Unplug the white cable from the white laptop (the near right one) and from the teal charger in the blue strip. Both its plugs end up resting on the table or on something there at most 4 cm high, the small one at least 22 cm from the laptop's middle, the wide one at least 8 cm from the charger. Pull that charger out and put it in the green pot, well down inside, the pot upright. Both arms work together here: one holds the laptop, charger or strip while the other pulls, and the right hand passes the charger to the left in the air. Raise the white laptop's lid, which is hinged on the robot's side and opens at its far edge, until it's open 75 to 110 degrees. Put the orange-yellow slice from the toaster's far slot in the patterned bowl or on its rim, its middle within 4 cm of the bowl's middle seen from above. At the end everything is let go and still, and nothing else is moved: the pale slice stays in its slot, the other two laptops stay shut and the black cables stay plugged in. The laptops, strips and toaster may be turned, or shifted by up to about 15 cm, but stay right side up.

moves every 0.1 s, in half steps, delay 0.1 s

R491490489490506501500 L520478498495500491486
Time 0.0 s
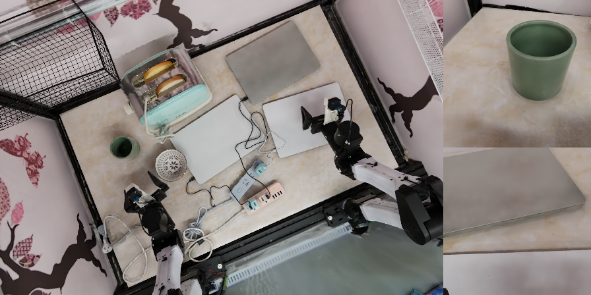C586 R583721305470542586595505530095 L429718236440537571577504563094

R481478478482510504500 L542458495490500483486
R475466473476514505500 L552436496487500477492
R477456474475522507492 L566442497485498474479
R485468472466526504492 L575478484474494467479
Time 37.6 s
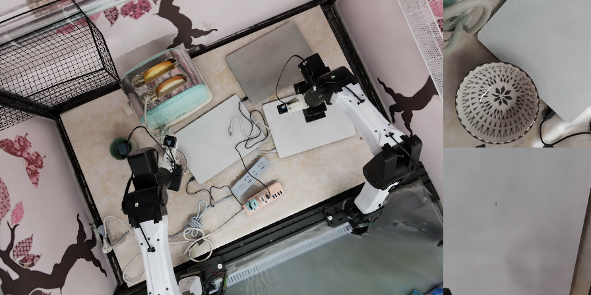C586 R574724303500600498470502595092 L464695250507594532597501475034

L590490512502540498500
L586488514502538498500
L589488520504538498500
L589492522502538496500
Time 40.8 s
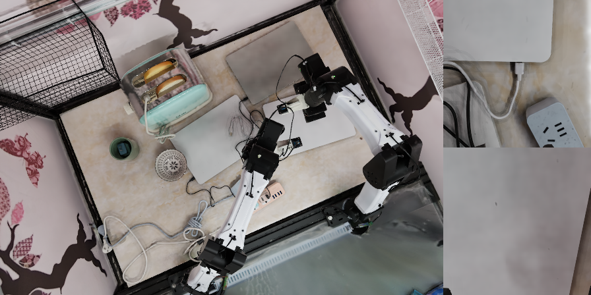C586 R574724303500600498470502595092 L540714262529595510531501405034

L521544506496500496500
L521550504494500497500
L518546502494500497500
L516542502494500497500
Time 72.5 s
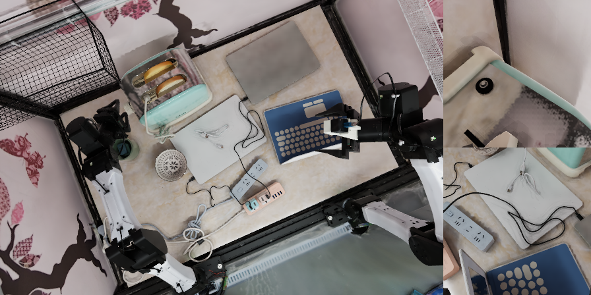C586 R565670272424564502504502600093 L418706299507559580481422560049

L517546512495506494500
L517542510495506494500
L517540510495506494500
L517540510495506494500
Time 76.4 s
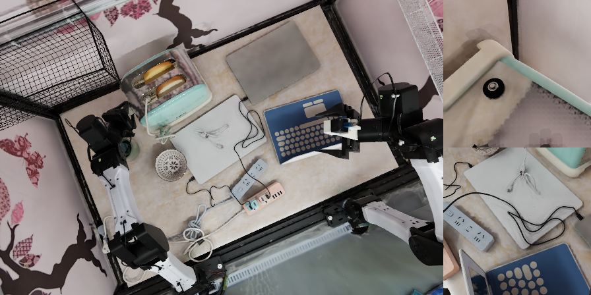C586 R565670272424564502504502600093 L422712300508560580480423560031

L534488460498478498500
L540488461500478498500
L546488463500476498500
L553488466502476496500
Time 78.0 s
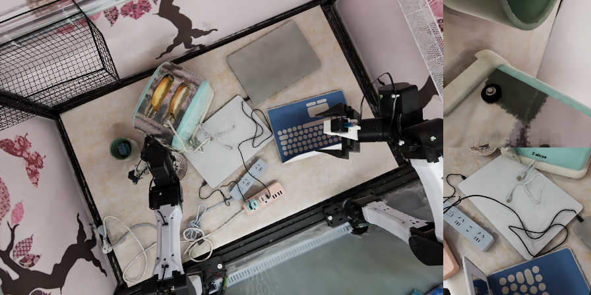C586 R565670272424564502504502600093 L442711271454559566455420540030

L625490520506538481500
L629488524506544481500
L634488525506546481500
L638488525506550481500
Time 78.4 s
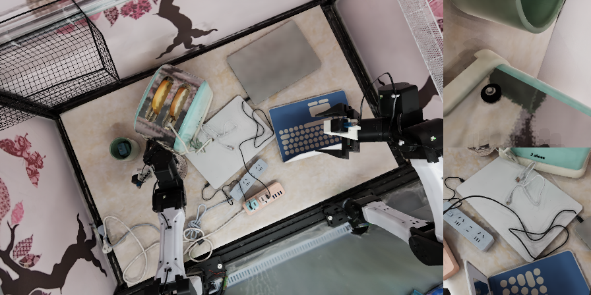C586 R565670272424564502504502600093 L443711268452559565454420538030

L640488528506552481500
L644488528506554481500
L643488532506554481500
L646488532504556481500
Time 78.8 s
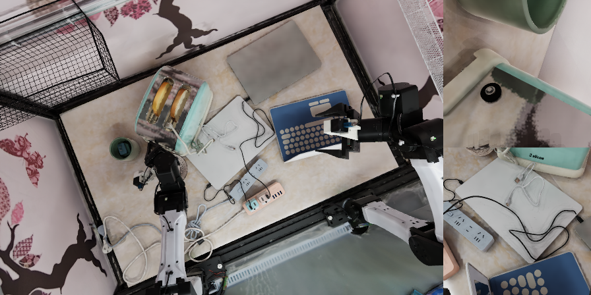C586 R565670272424564502504502600093 L444711267452559565453420538030

L643490536504558481500
L643490536504558481500
L641488538506558481500
L641490538506558481500
L641490538506558481500
L641490538504558481500
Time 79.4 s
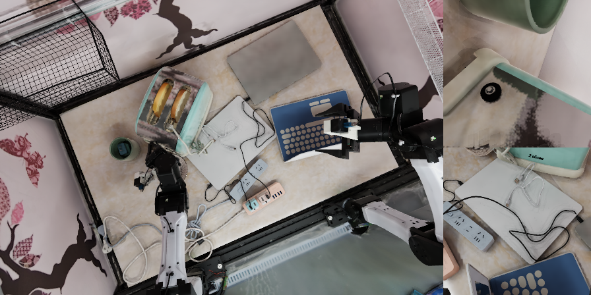C586 R565670272424564502504502600093 L444711266451559565453420537030

L641490538504558481500
L641490538504558481500
L641490538504558481500
L641490538504558481500
L641490538504558481500
L641490538504558481500
L641490538504558481500
L500500500500500500500
hold
L507500505
L517498512502506498500
L517496512502508498500
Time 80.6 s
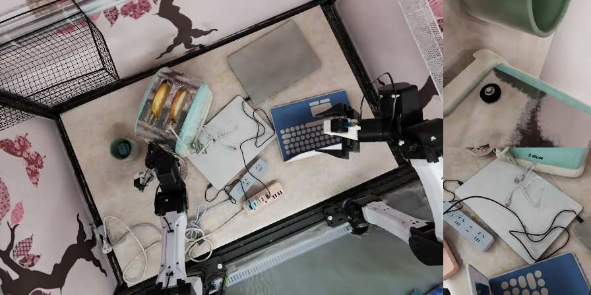C586 R565670272424564502504502600093 L444711266451559564453420538029

L517496512502508498500
L518496514502508498500
L517496512502508498500
L517496512502508498504
L518496514502508500500
L517496512502508498500
L517496512502508498500
L520496514502508498500
L518496514500512502490
L518496514501516506490
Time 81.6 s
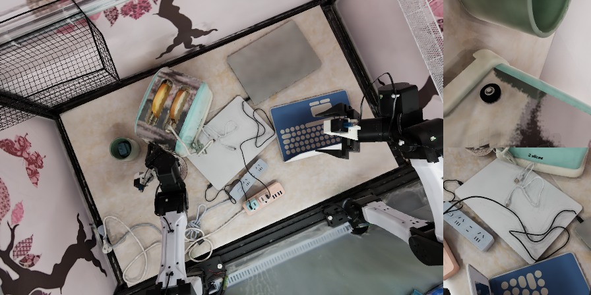C586 R565670272424564502504502600093 L444711266451559564453420538029

L518496514501516506521
L519498512501514506521
L520496514500514504516
L519482524508512501500
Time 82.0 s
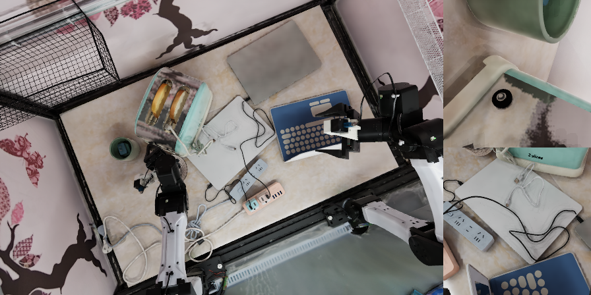C586 R565670272424564502504502600093 L444713264451561562455421542049

L517482524510510501500
L515482523510508499500
L510482521510506499500
L508482517510504499500
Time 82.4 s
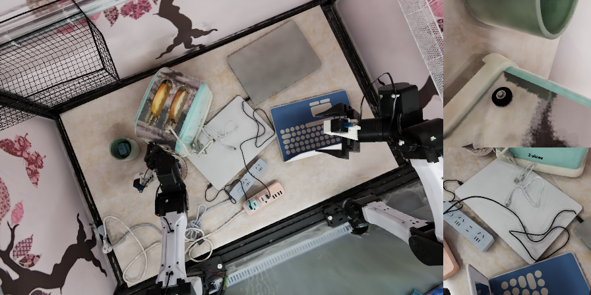C586 R565670272424564502504502600093 L444713264452561563457421544049

L521462488509516511500
L533442458506528521500
L529428452506538532500
L510424461500538538500
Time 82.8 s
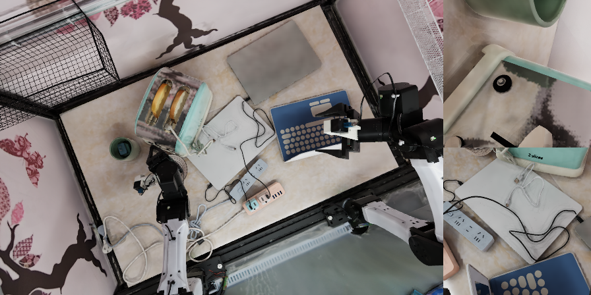C586 R565670272424564502504502600093 L448710261456558569465418546050

L483434488499538540500
L468448500495538541500
L460454503493538541500
L462448506495540543500
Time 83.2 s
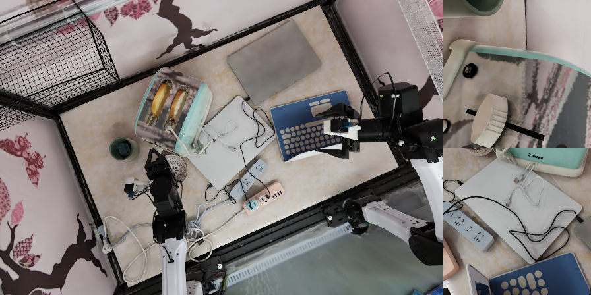C586 R565670272424564502504502600093 L447700259462550578489414550050

L467436512497542543500
L466422518501544544500
L468416520503544544495
L472424517501544544495
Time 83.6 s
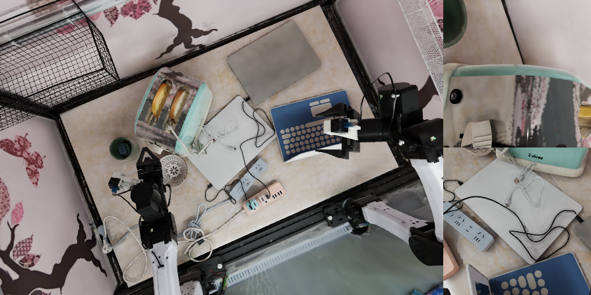C586 R565670272424564502504502600093 L442694260469546583516416553049

L478436517497544543500
L482444518495544543500
L486454522495544543500
L487468524493544541500
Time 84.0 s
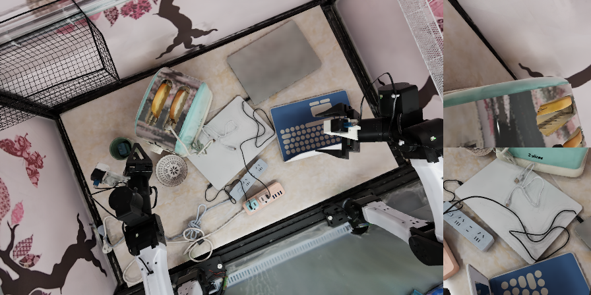C586 R565670272424564502504502600093 L438682263479539589544422545045

L491482525490542539500
L495484527490542539500
L501484530490542539500
L504486532490542539500
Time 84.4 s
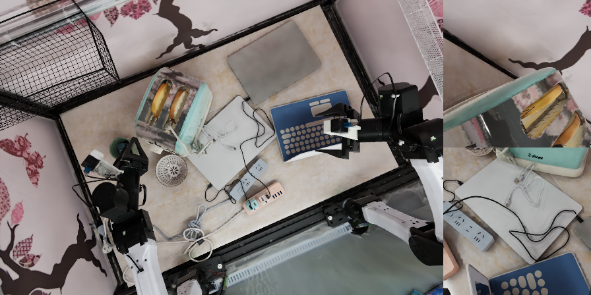C586 R565670272424564502504502600093 L437677267491538592567434534045

L506490534492542539500
L510498535490540539500
L514504537490540539500
L519506540490540539500
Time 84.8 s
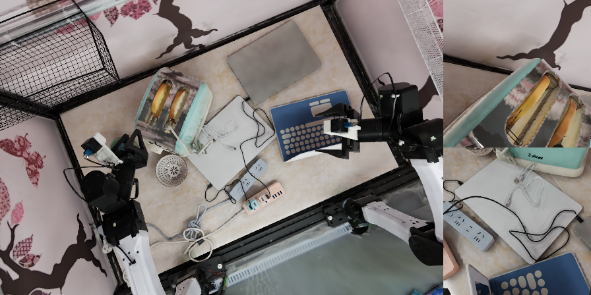C586 R565670272424564502504502600093 L439674273503540592584450519045

L525508543492540537500
L533512545490542537500
L537514546490542537500
L535516546490540537500
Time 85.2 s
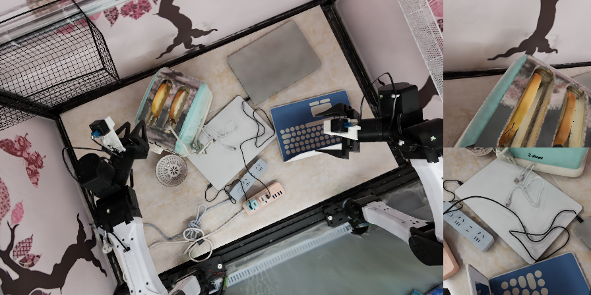C586 R565670272424564502504502600093 L442673281514543589595468501045

L533518541490538535500
L528520535489534531500
L523522526489528525500
L514522515490518517500
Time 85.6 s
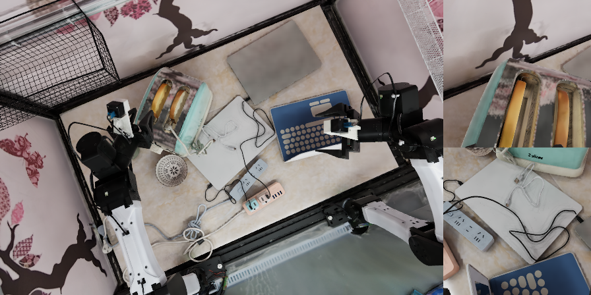C586 R565670272424564502504502600093 L447672288522548585597486482045

L511524511489514513500
L509522511491512511500
L508518515493512509500
L508518515493512509500
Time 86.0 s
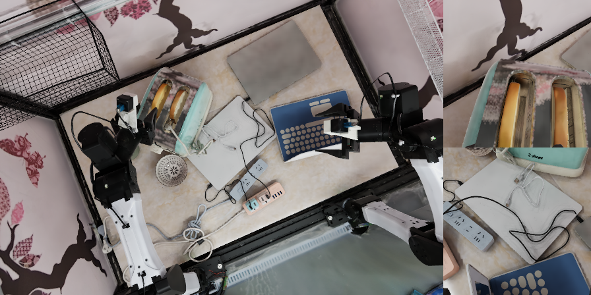C586 R565670272424564502504502600093 L450673291525551582596494474045

L508518515491512509500
L510518515491512509500
L507518509492508505500
L504522504492504501500
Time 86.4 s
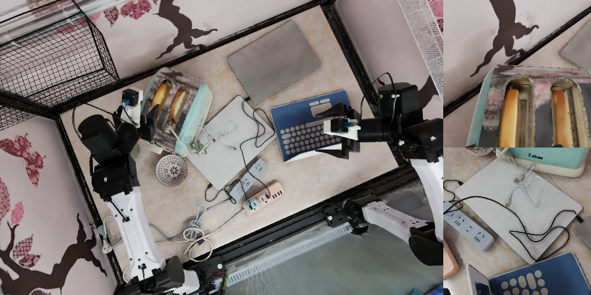C586 R565670272424564502504502600093 L451672293527553580595500468045

L500522500492502499500
L496520500492500497500
L496518502494500497500
L496516502494498497500
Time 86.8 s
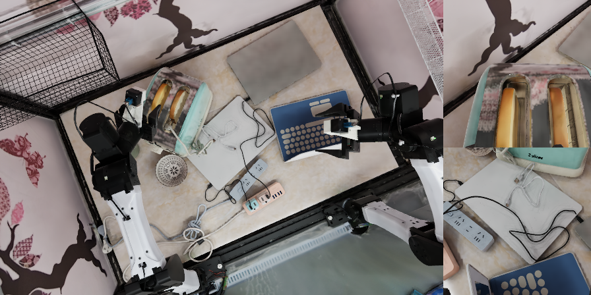C586 R565670272424564502504502600093 L452673293528554579594501466045

L496514502
L498508500
hold
hold
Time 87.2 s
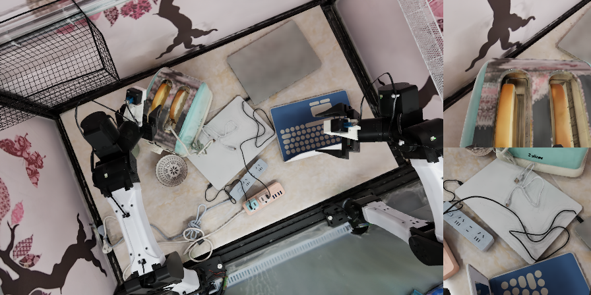C586 R565670272424564502504502600093 L452675293529556578594500466045

hold
hold
hold
hold
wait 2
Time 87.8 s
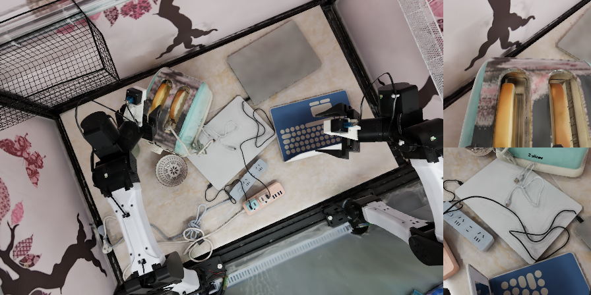C586 R565670272424564502504502600093 L452675293529556578594499466045

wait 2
L506508515
L513520529
L519530542
L522542550
L520544552
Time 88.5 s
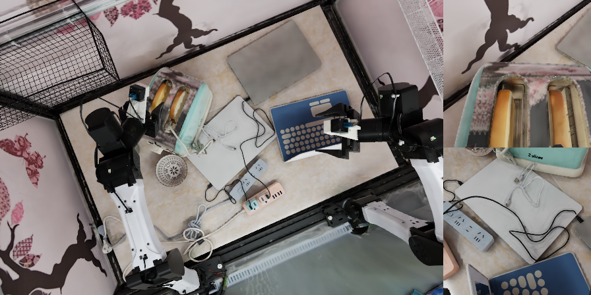C586 R565670272424564502504502600093 L454677297529556577594498466045

L516536549
L508522537
L501508524504496504500
L496500515504496504500
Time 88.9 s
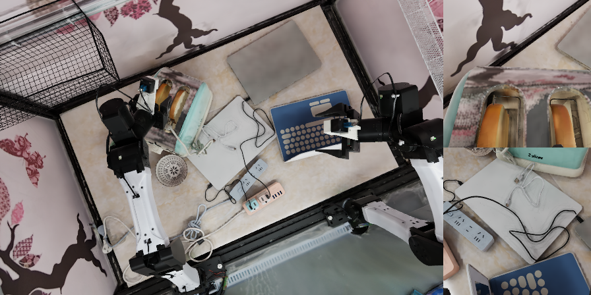C586 R565670272424564502504502600093 L457684302530557576594497465045

L495496511504498504500
L497498510
L497508508
L497522508
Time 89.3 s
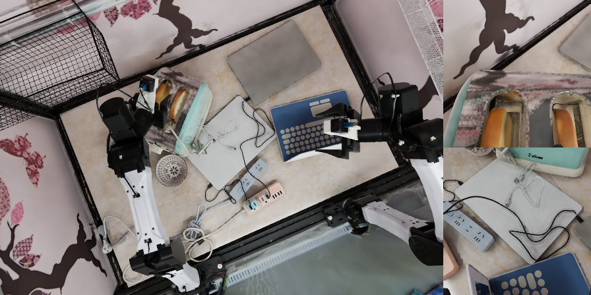C586 R565670272424564502504502600093 L457683303529556577594499466045

L498534504
L500544500
L502542500
L502534500
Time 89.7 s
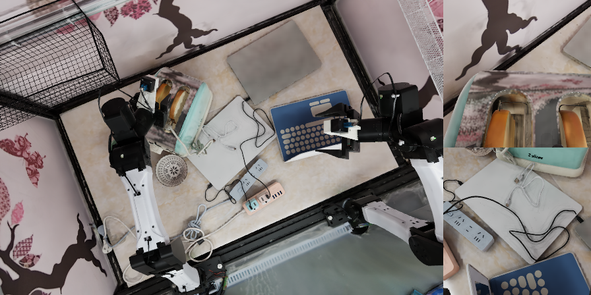C586 R565670272424564502504502600093 L457685304528556578594499466045

L502528500
L502532498
L504526498
L503526494
